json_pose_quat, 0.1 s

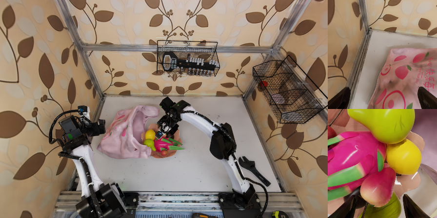R 352 75 110, 1 36 -93, 58 76 29, 67. L 307 430 254, 84 4 -55, 10 -99 7, 93. Camera -140 83 917, 63 -1 -77, 0 -100 1
{"right": {"position": [0.352, 0.075, 0.110], "rotation": [0.053, -0.301, -0.936, -0.174], "gripper": 0.067}, "left": {"position": [0.307, 0.430, 0.254], "rotation": [0.009, 0.877, 0.060, 0.476], "gripper": 0.093}}

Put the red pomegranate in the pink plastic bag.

{"right": {"position": [0.352, 0.080, 0.088], "rotation": [0.048, -0.296, -0.938, -0.172], "gripper": 0.066}}
